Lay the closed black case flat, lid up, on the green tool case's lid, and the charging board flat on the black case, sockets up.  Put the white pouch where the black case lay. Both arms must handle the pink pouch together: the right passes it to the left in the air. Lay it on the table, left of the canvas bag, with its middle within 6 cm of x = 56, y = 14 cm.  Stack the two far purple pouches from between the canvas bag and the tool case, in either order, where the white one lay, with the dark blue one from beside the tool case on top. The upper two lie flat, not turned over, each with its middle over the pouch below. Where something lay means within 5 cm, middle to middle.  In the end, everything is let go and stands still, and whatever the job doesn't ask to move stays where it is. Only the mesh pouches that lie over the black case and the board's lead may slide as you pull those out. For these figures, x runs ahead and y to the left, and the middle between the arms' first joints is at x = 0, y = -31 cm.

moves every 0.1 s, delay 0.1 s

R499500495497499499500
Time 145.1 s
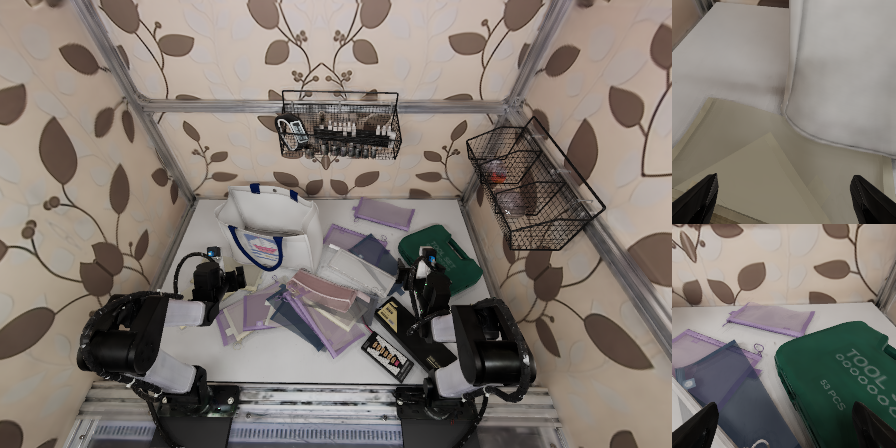C551 R564697374496526597600506502094 L411712374489557582599499514094

R499500491494497497500
R497500478485493494500
R495501468478489491500
R494506456468485487500
R491515449460482485500
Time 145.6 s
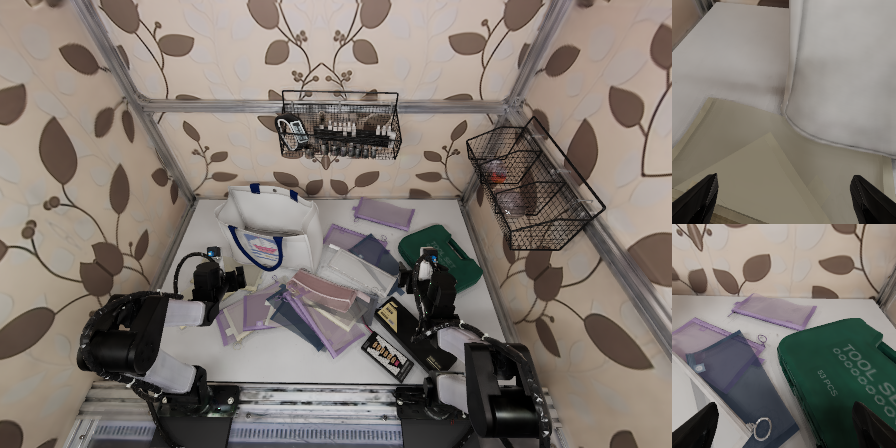C551 R563691368492535593600500508094 L411712374489557582599499514094

R490527441452480484500
R490534432448479484500
R491536427447479484500
R492533424449479484500
R492531424451479484500
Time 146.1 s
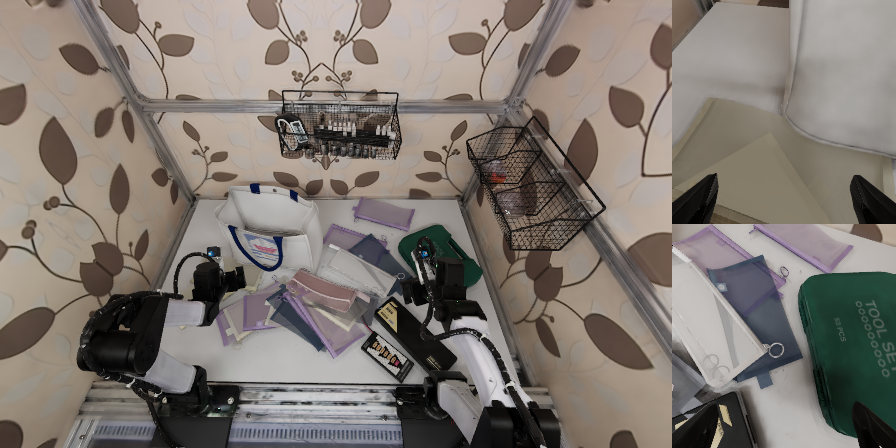C551 R561695351487577562594491532094 L411712374489557582599499514094

R493530425452479483500
R496527427455480483500
R499524431457481482500
R501527445467485486500
R503531459476489489500
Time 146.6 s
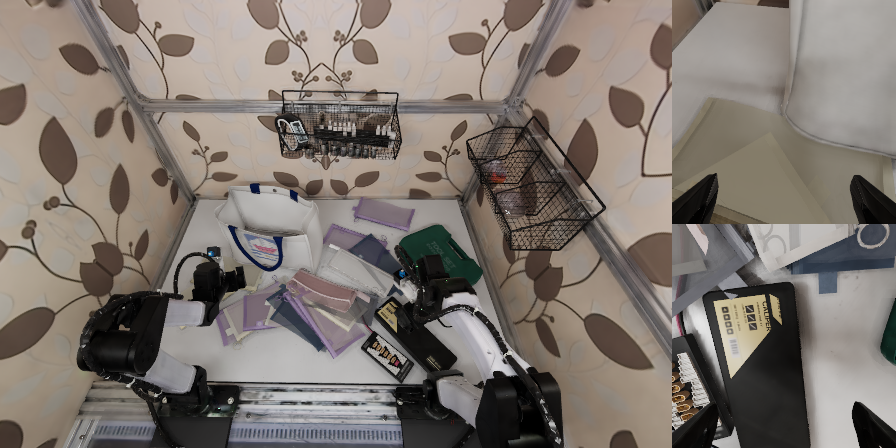C551 R557707329495599511582498557094 L411712374489557582599499514094

R505528474486494493500
R504527481491496496500
R503516490496498498500
R501507495498498499500
R500502496
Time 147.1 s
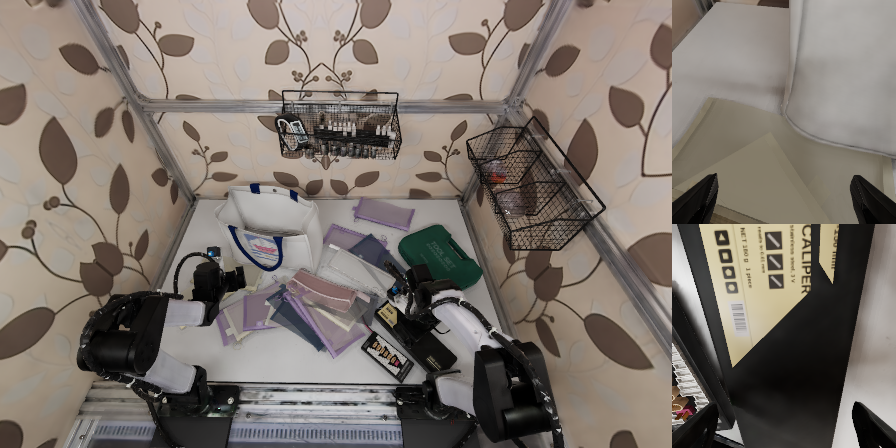C551 R558715324499600502580500560094 L411712374489557582599499514094

R501502494497498499500
R501502492497498499500
R501501491496498499500
R501501491496498499500
R501501492497499499500
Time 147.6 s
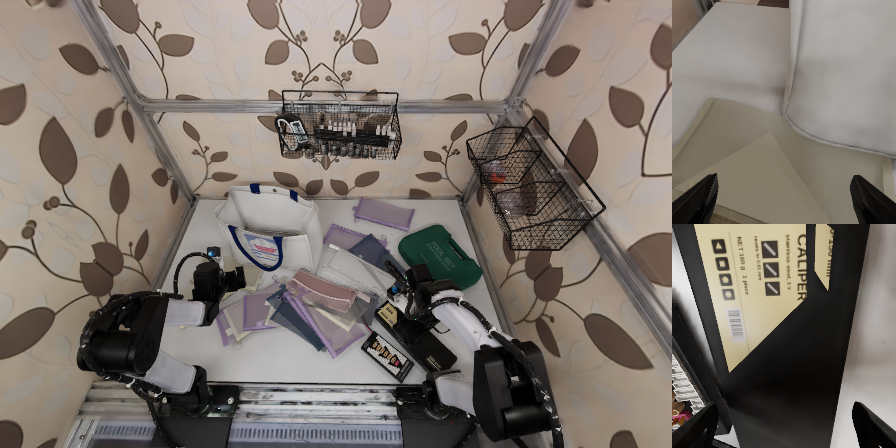C551 R558716324499600502579499561094 L411712374489557582599499514094

R501501493497499499500
R500501495
R500500497
hold
hold
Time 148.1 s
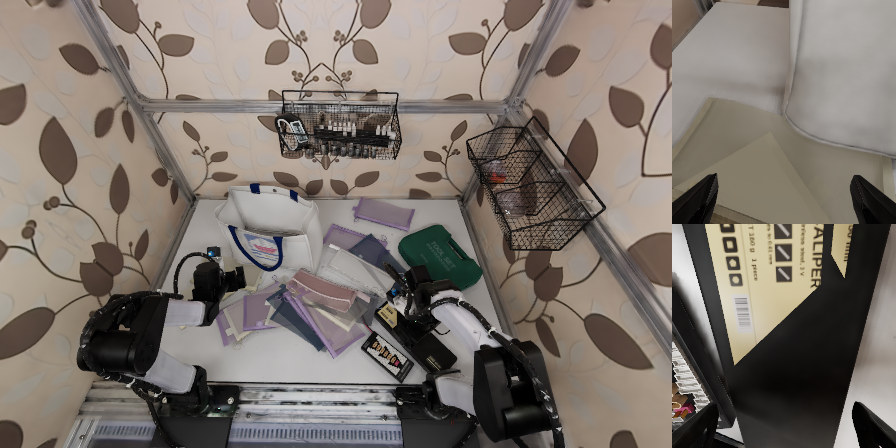C551 R558716323500600499579500562094 L411712374489557582599499514094

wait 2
R501500502500499500500
R501501503500497500500
R502504504501497500500
R502505505501497500500
R501508505
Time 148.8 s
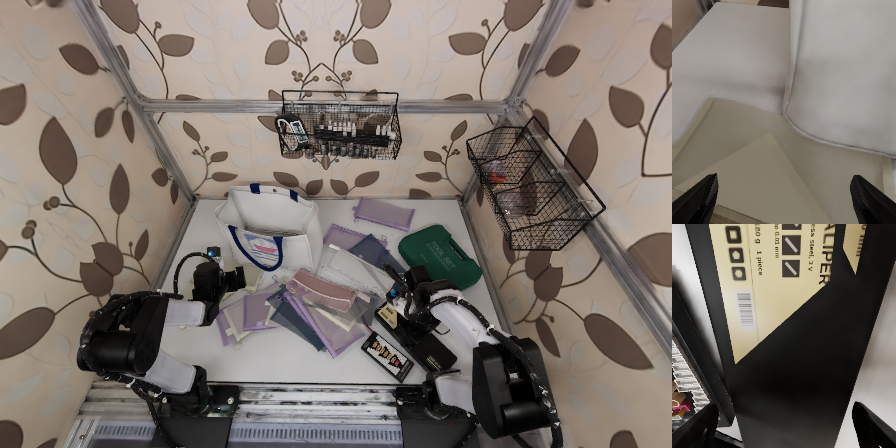C551 R559717322501600498577501564094 L411712374489557582599499514094

R501510505
R501512505
R501514505
R500514505503501501500
R500514505503501501500
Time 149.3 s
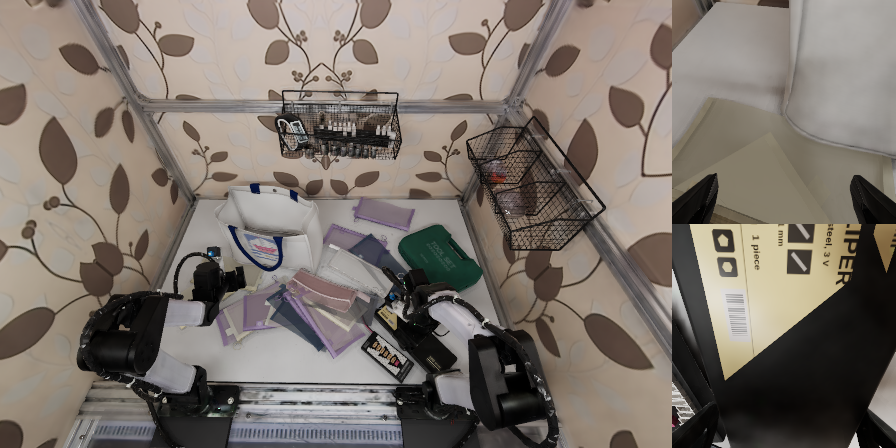C551 R559721322501600497576501565094 L411712374489557582599499514094

R499509506503501501500
R499504507503501502500
R499501507503501502500
R499500506503501502500
R499500505503501502500
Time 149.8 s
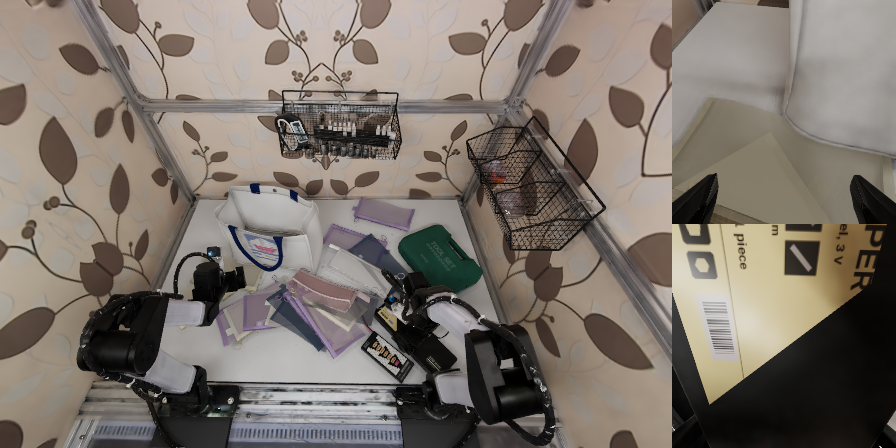C551 R559724322501600498576500565094 L411712374489557582599499514094

R499500505
R499500504
R499499503
R499499502
hold
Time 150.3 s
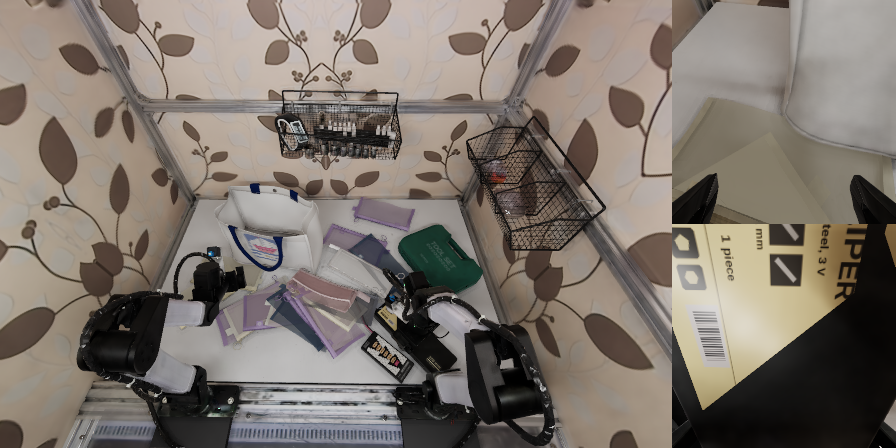C551 R559724323500600499576500565094 L411712374489557582599499514094

hold
hold
hold
hold
R500500499499500499480
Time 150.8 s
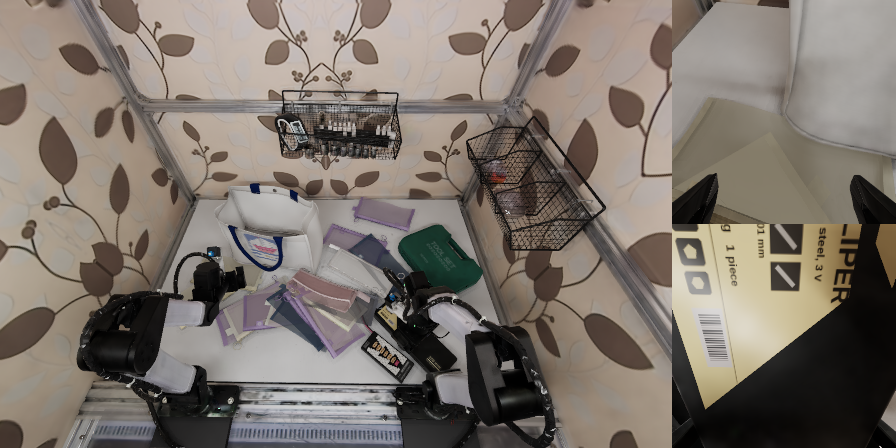C551 R559724323500600500576500565094 L411712374489557582599499514094

R500500499499500499480
R500500500499500499487
R501500500499500499487
R501500500500500499487
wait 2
R506499499499501499490
R512499498499502499490
R518498497499503499490
R523497495500504500490
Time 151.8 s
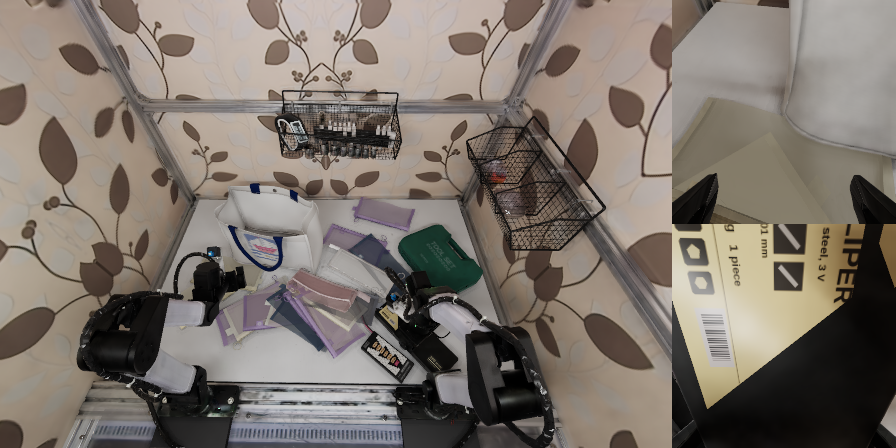C551 R561724323500600500578500563087 L411712374489557582599499514094

R521488496
R517478497500500500490
R509465502
R504453509
R506449525502498500490
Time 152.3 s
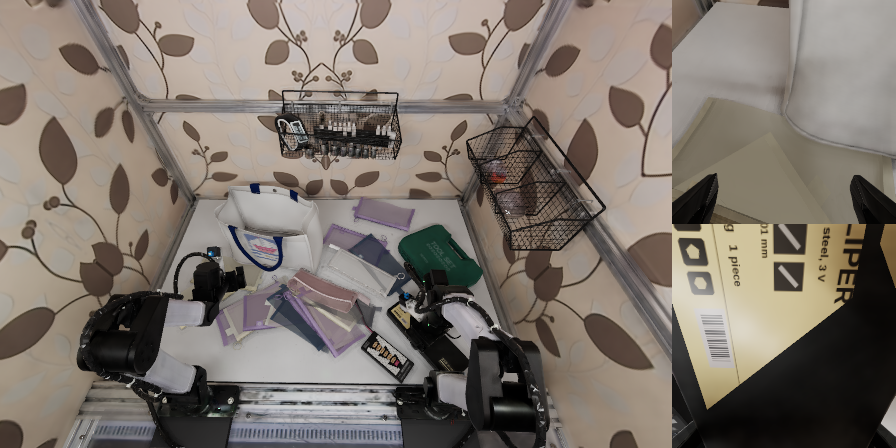C551 R567717323500600499580501560087 L411712374489557582599499514094

R510451535
R516462550
R520472561
R522482569499501500490
R523485574500503500490
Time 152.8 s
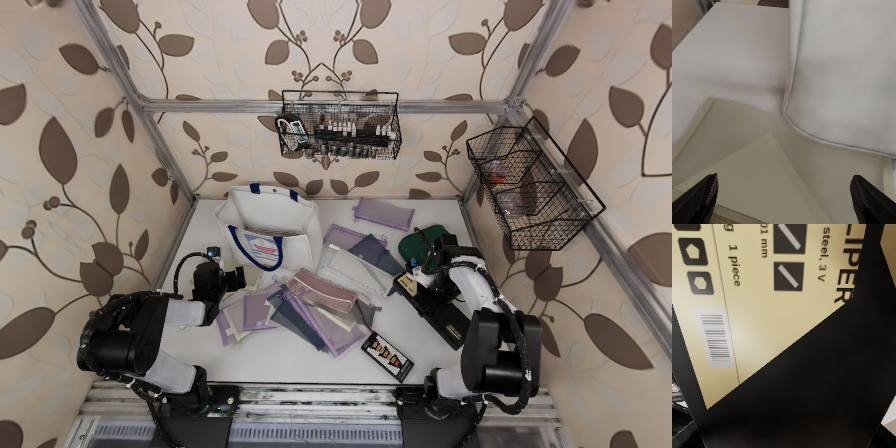C551 R574703345500600498581501558087 L411712374489557582599499514094

R522490576501507500490
R522493576501510500490
R521497571501513500490
R520499566500514500490
R514507543500512500490
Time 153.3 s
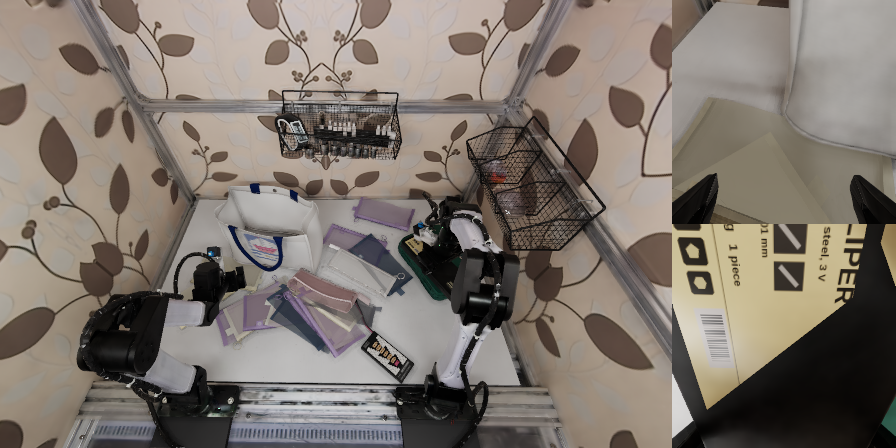C551 R582704377500600500587500549087 L411712374489557582599499514094

R509514523499509500490
R503516503498505501490
R502514502499503500490
R502509502
R502505503
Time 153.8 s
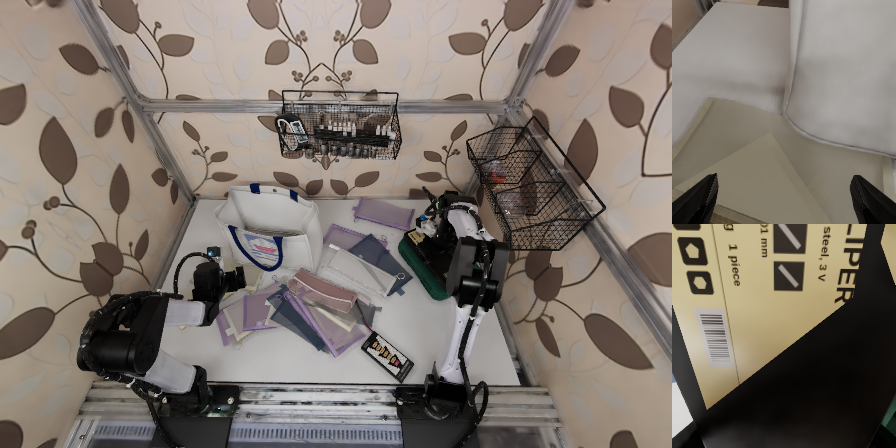C551 R584709382500600498590501544087 L411712374489557582599499514094

R502503502
R502503501
R502503501
R502503501
R502502501
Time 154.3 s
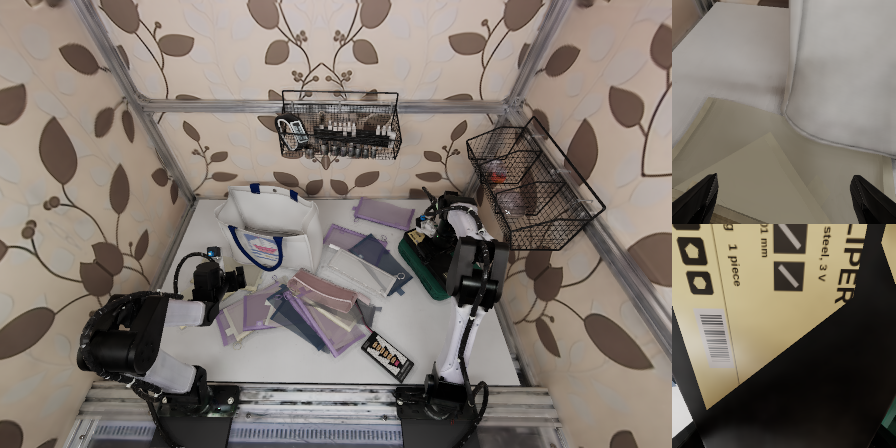C551 R584710383500600499590500544087 L411712374489557582599499514094

R502502500
R502502500
R501502499
hold
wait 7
R500500499500500500514 L500500500500500500460
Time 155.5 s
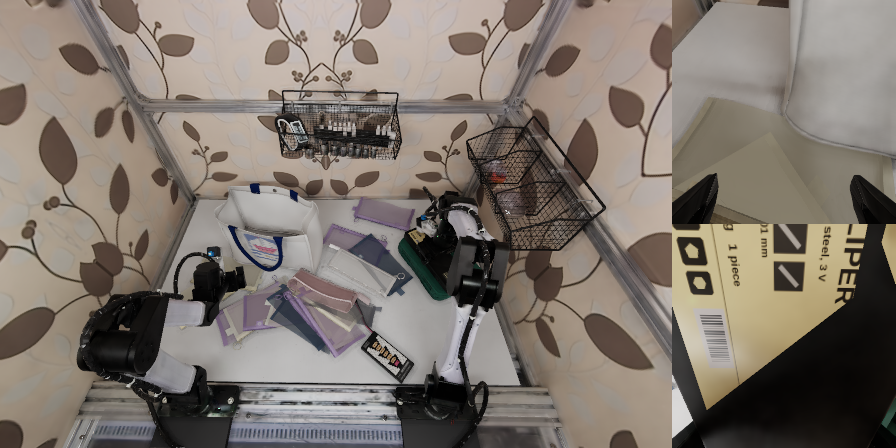C551 R584710383500600500590500543087 L411712374489557582599499514094

R500498499500500500506 L500500500500500500460
R500499499500500500505 L500500500500500500460
R500497501 L500500500500500500470
R498495498 L500500500500500500479
R496493495 L500500500500500500494
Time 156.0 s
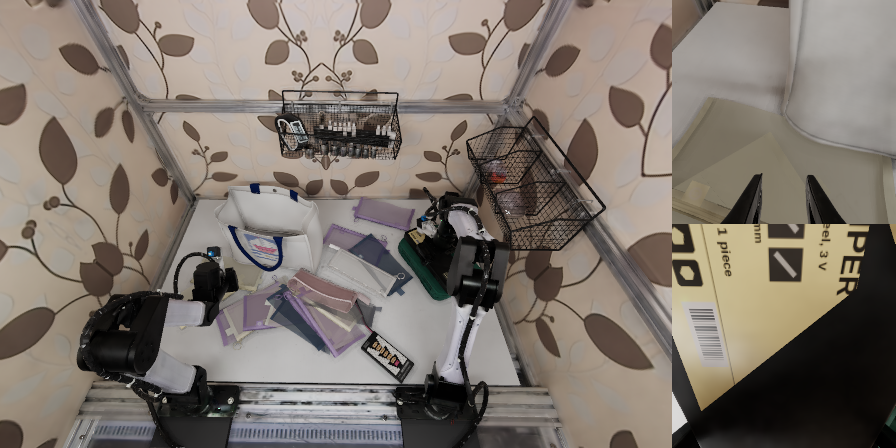C551 R585710383500600499591500542092 L411712374489557582599499514025

R496486495
R496479495
R497463496
R497448498
R497444502
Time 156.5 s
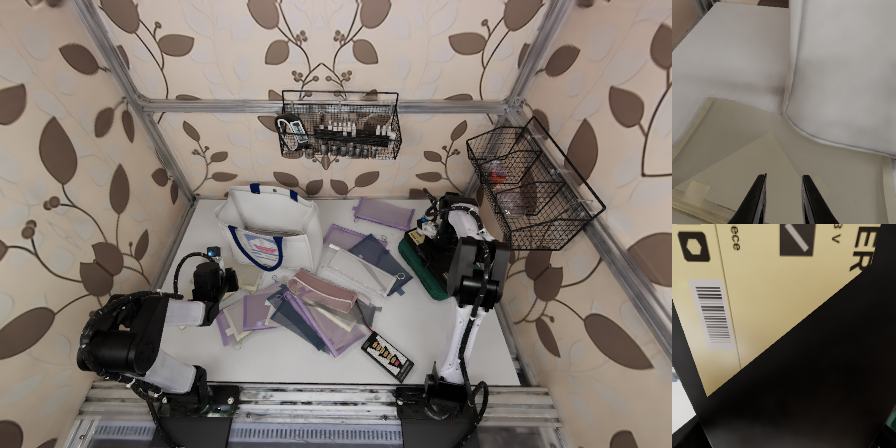C551 R585706381501600497591501542092 L411712374489557582599499514025

R496449501503499501500
R488466493
R481477489500497501500
R461482484501494501500 L501495494499502500500
R441480480503490501500 L503489488498505500500
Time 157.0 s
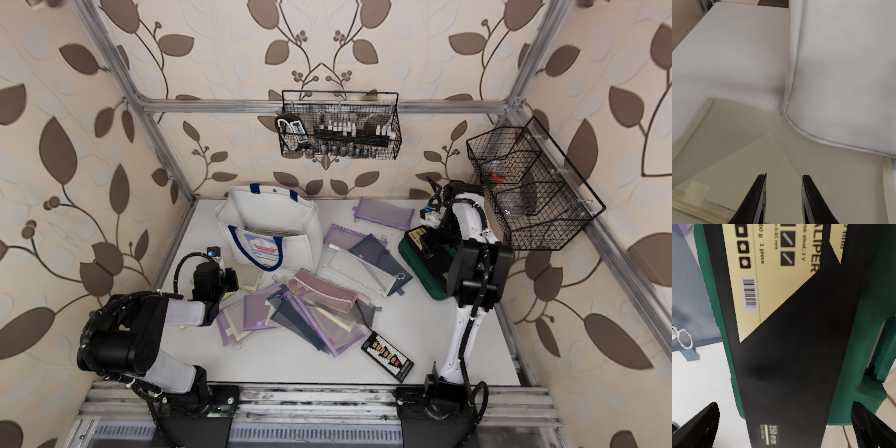C551 R582699380500600495591502542092 L411712374489557581599499514025

R429478468505487501500 L508473471495512501500
R429477462508487501500 L513461458492519502500
R446482447508489501500 L530460450488526503500
R461487440509490502500 L548471445482531504500
R472491434508491502500 L568487452478534505500
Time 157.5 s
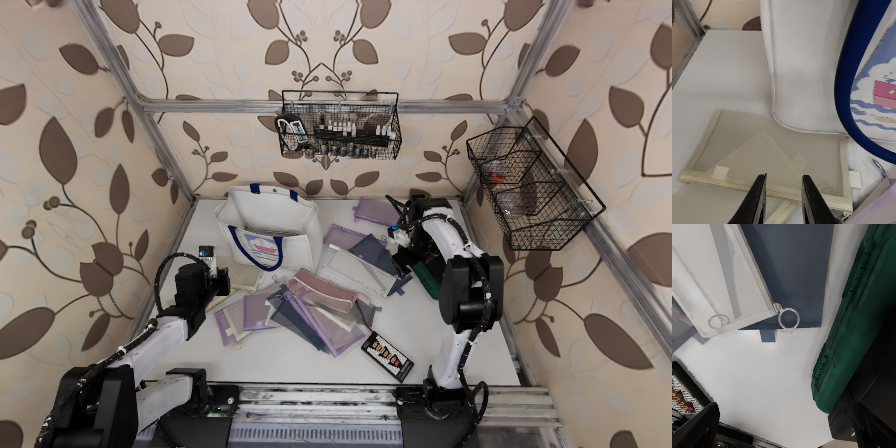C551 R558697358502600492582503558092 L418693362504557582600501494025

R475493433509490502500 L580496457478534505500
R473495434509490503500 L582502465480531506500
R473499433508489503500 L580501473483528506500
R470508436507490503500 L577502488487523507500
R466516437505491503500 L576503500490519506500
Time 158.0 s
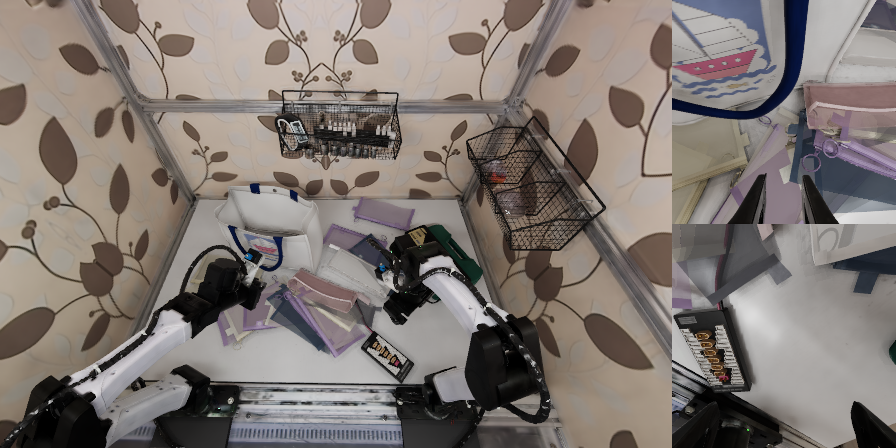C551 R549699326503600495572501570092 L454692350535574557585500448025

R466528448505493503500 L575507511492515506500
R468535460505496503500 L575509518494514505500
R476532482505501504500 L566514522496510503500
R482525498506504506500 L558519522498508502500
R485512510507504507500 L539519517500504500500
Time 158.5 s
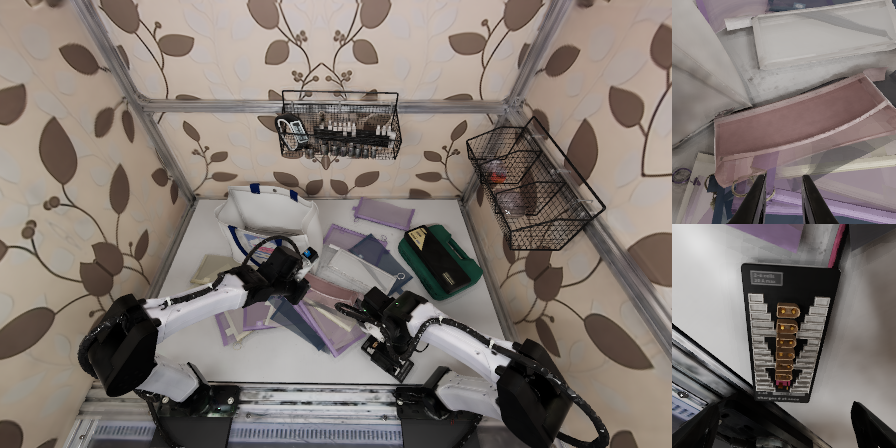C551 R542712307506600495564500576092 L483701354538584539572500431025

R487504510506502506500 L527516514
R489498509505500505500 L515504511503500497500
R491497506504500505500 L511496510503500497500
R492496505503499504500 L509493507503500497500
R493496504503499503500 L507494506502500498500
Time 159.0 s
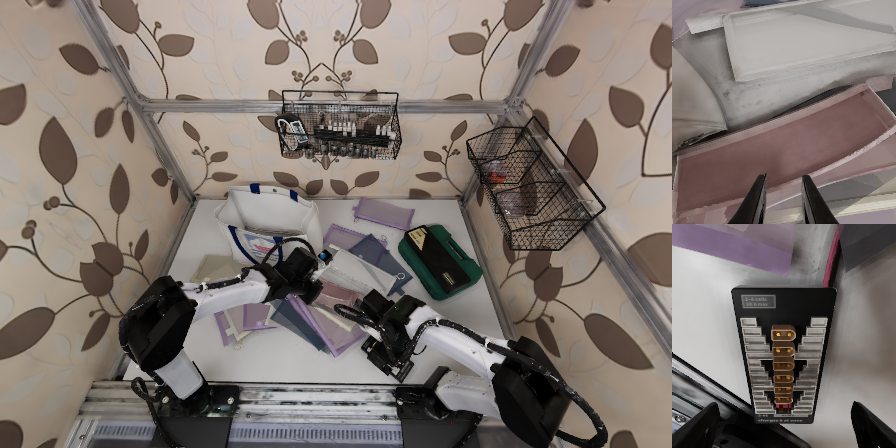C551 R540714309503600498567500574092 L488706356538584538571500429025

R494496503502499503500 L506494505
R495496502502499503500 L506494505
R496497502 L505495504
R496497502 L504497503
R497498501
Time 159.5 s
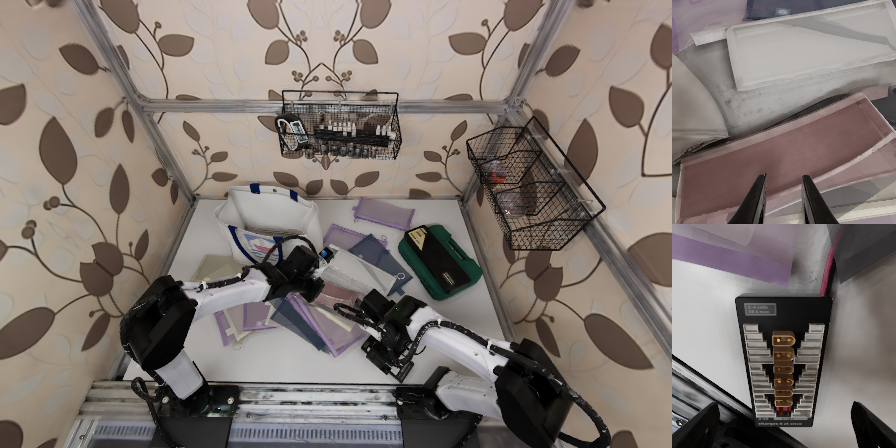C551 R539714309501600500567499575092 L490705358540583540571500429025

R498499500
hold
hold
hold
hold
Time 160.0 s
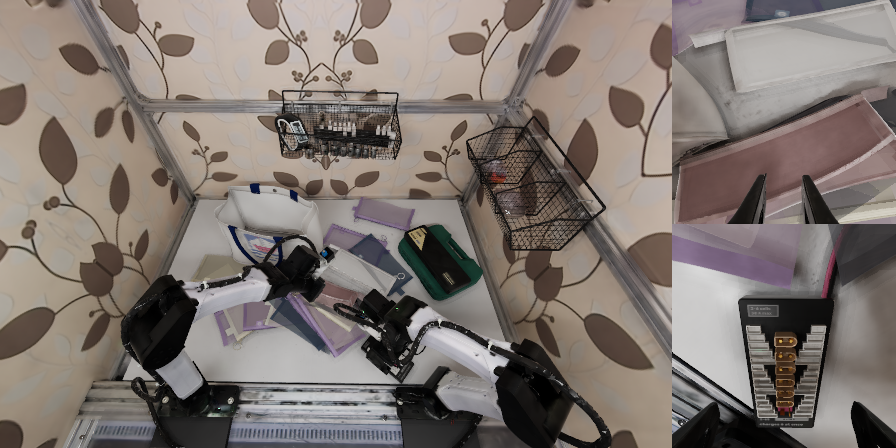C551 R538714309500600500566500575092 L490705358540583539571500429025

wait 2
R499506501500500500491 L500506500
R500513501500500500491 L500511500
R500521500500500499495 L499517499
R503528497 L498522498
R504529496 L496524496
R504526497 L496523496
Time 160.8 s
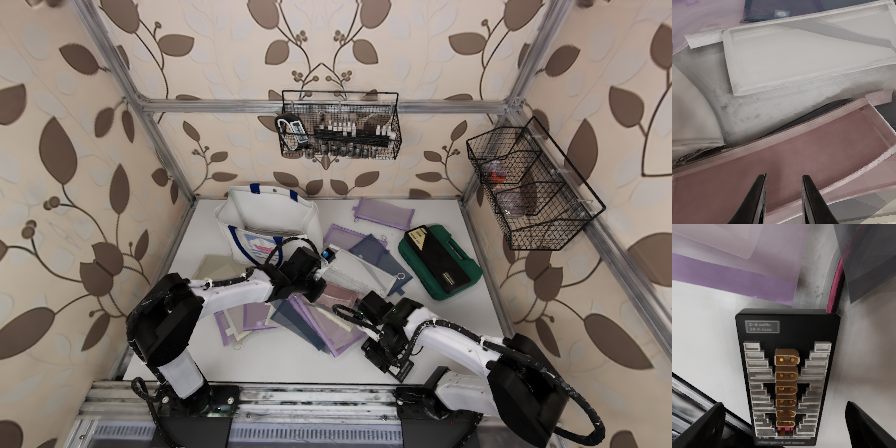C551 R538719310500600500566500575084 L491709358540582540571500429025

R503518499 L496519497
R503512498 L497517497
R504508498 L496513497
R506508496 L495511496
R507508495498500498500 L495510495
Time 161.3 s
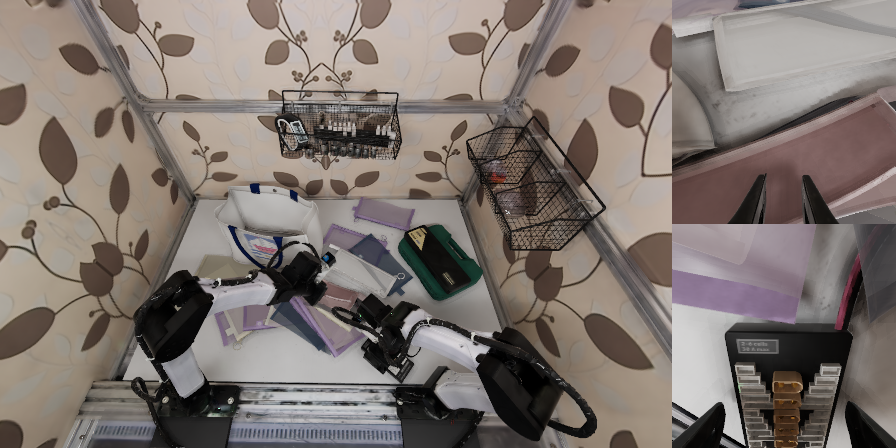C551 R536722311498600502566500575084 L491712359541582541571500429025

R508508494498500497500 L494510495
R507507495498500497500 L494510495
R505504497 L494510495
R502501499 L494509495
R502500500 L494508495498500502500
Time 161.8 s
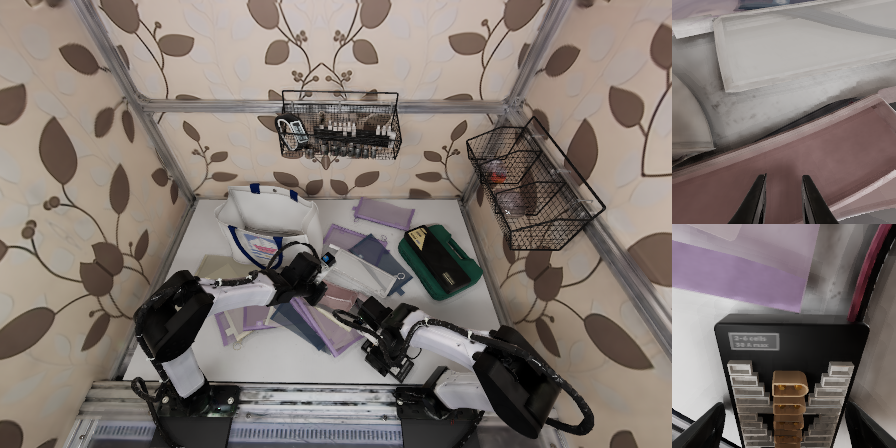C551 R538724309500600500566500575084 L491713359542581541571500429025

L494507495498500502500
L495507496498500503500
L495506496498500503500
L495506496498500503500
L495506496498500503500
L495505496498500502500
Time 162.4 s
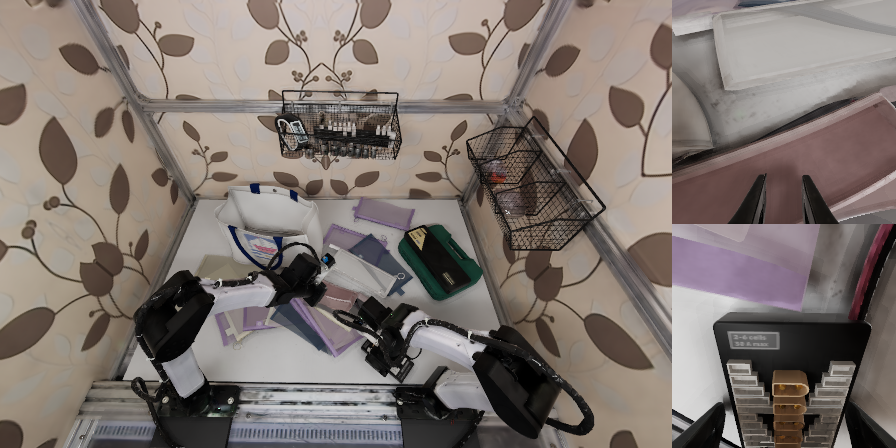C551 R538724309500600500566500575084 L491713359542581541571500429025

L496505497
L496504497
L497504497
L497503498
L498502498
L498502498
L499502498
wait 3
R500500500499500500468 L499503499
R500500500500500500468 L500506499
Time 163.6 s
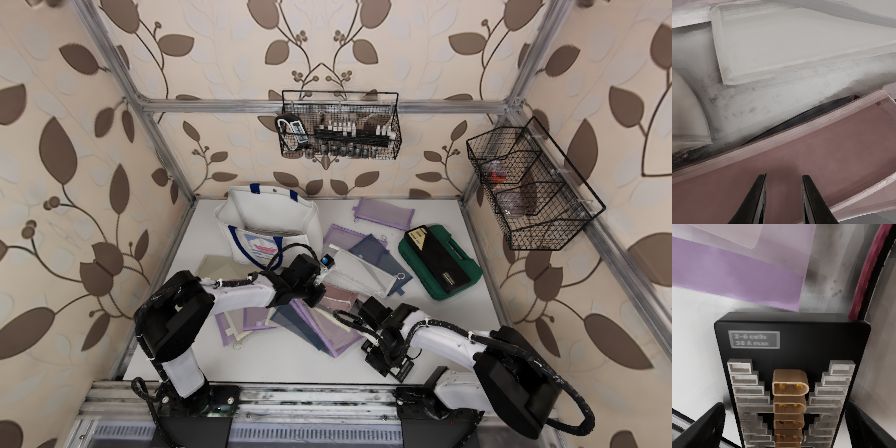C551 R538723309500600500566500575070 L490714358541582540571500429025

R499500500500500500481 L500505499
R500500500500500500488 L500505500
R505500501500499500488 L500504500
R511499502500496500488 L500504500
R520498503500493500490 L500506499
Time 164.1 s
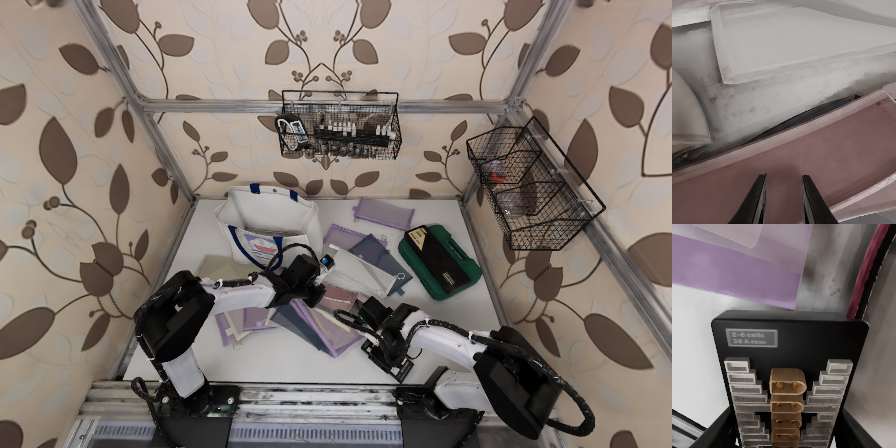C551 R539723310500600500565500576064 L490714358541582541571500429025

R526498503500489500490 L500507499
R534498503499486499490 L500507499
R539499502498483499490 L500507500
R543500500497481498490 L500505500
R543500498497479498490 L500505500
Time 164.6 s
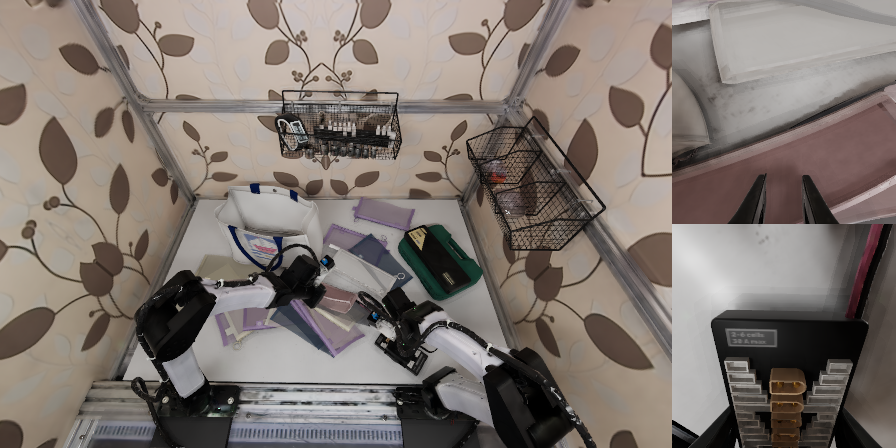C551 R552723314499600503559498581064 L490715358541581541571500429025

R543500496496477498490 L500505499
R542500497497476498490 L499505500
R542500498497477499490 L499504500
R542500498497477499490 L499504499
R543500498497480499490 L499503499
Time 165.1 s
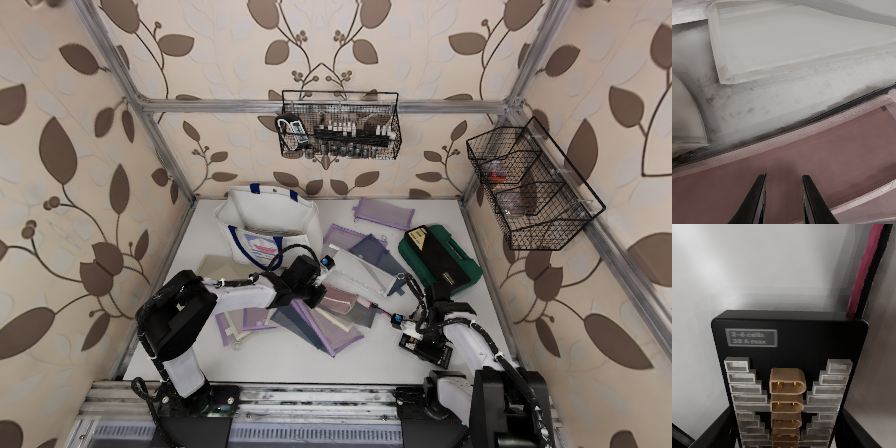C551 R570723315500600501545499590064 L491715358542581541571499429025

R545499500498482500490 L498503499
R548496502500485500490 L498503499
R550496502501487499490 L499502499
R541497504502487499490
R532497506502488498490
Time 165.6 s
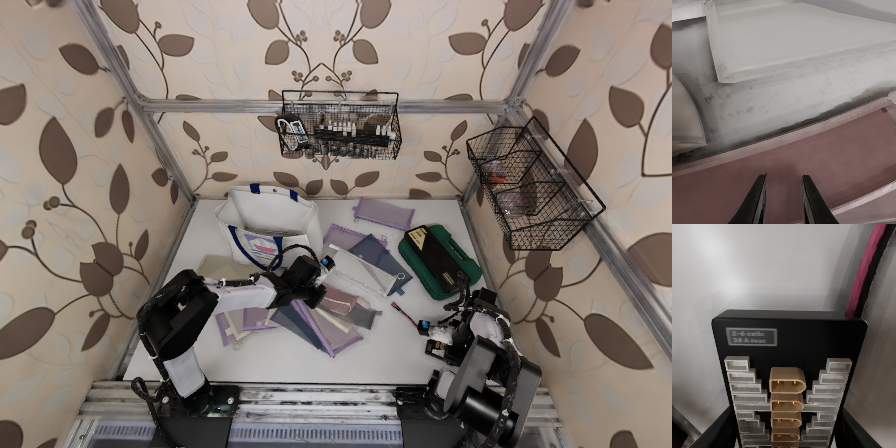C551 R588723312498600498537503593064 L490716358541582540571499429025

R520497508502490498490
R512497508502493499490
R508497507502496499490
R506497506
R505497506
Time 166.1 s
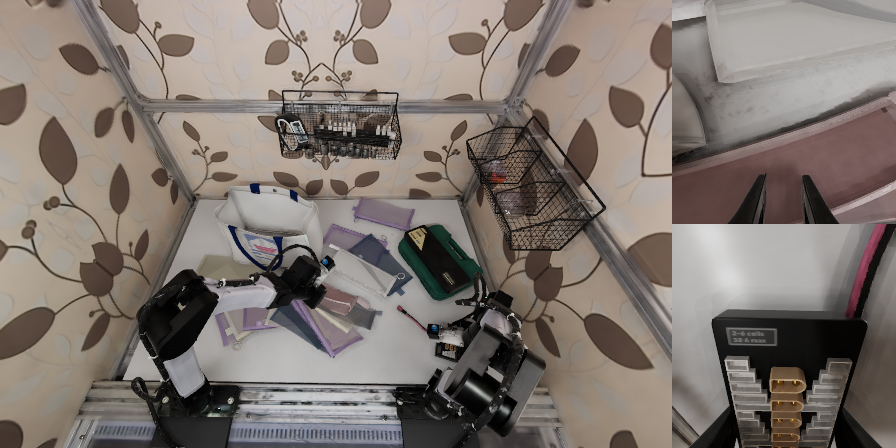C551 R592723312499600499529502596064 L490716358541582540571499429025

R505497506
R504497506
R503498505
R501499502
hold
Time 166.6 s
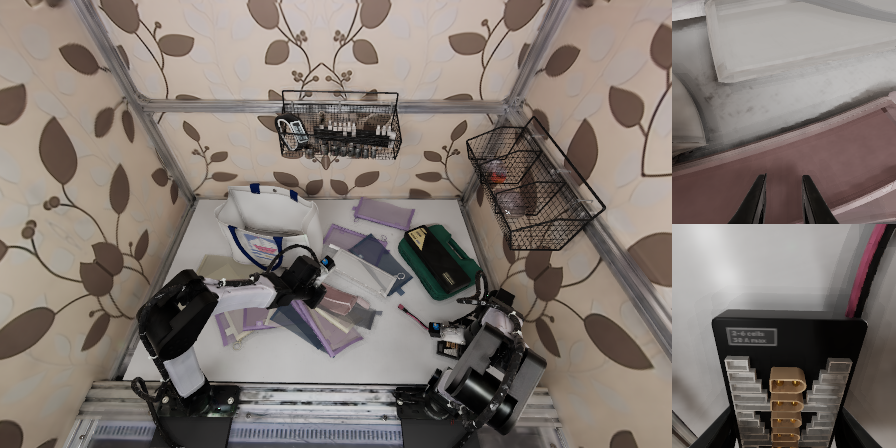C551 R593723314500600500529500596064 L490716358541582540571499429025

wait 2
R499493500 L499495500
R498485500 L499490500
R495469500500501500490 L499483500
R492456499499502500490 L500477500
R479451504499507501490 L501465500
R467453508497511503490 L503453502
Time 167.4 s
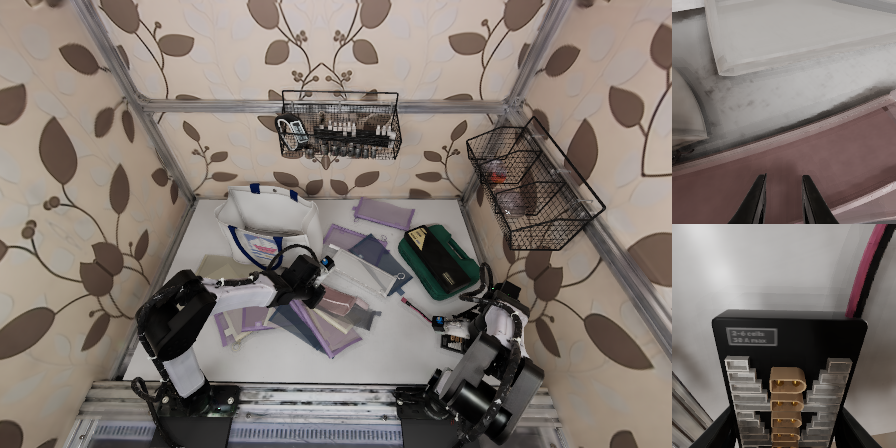C551 R594711317503600504529495595064 L489715356537585537571500429025

R456461515495518504490 L500439503504503496500
R454466521495525504490 L497427504507506493500
R467474538495532503490 L487422501509514488500
R483482552495537503490 L479420501512520483500
R498489566496540502490 L472424498513526481500
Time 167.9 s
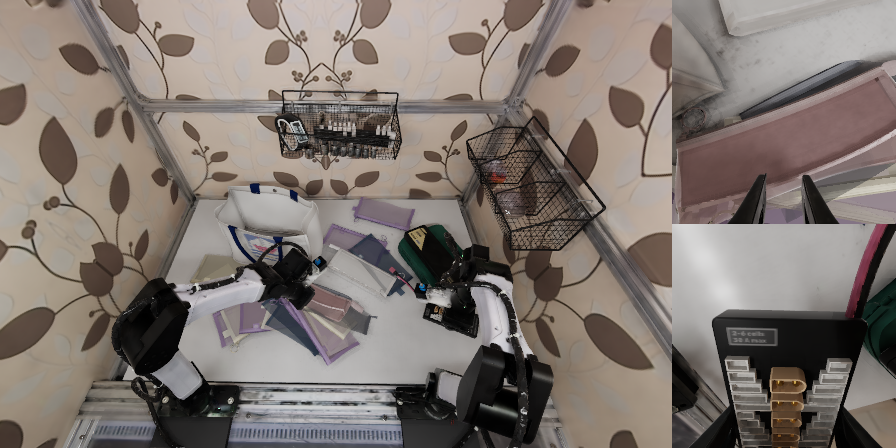C551 R580697333500600501547499588064 L477704351533590528566499425025

R503492573498539501490 L469432490513531482500
R505495574500536500490 L471437486513535482500
R506497574500534500490 L471438484513537482500
R507500571499532500490 L470438483514538482500
R508501569498530500490 L469437483515538482500
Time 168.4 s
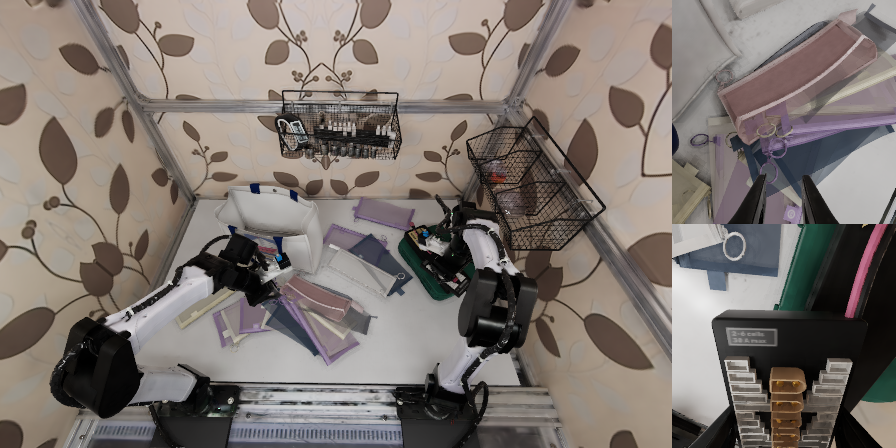C551 R585695366500600501579499561064 L454693342548587512543488411025

R504511549498523501490 L470434485518538481500
R500519529497517501490 L470436484519537482500
R496522506496511501490 L479447487519533484500
R495520502497506501490 L486457490517527487500
R495512502499503500490 L498467497517520489500
